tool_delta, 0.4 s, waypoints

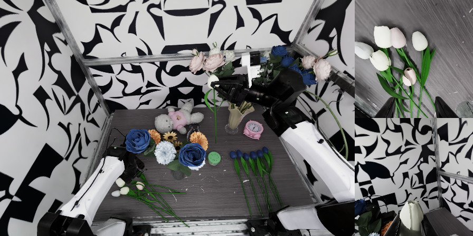R 110 293 408, -95 -16 28, 26 16 95, 20. L -226 700 289, -12 98 14, 62 -4 79, 45. Camera 824, -2 74 67, 100 3 0

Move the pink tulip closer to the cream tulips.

R500501500500500500498 L475495518506487497501
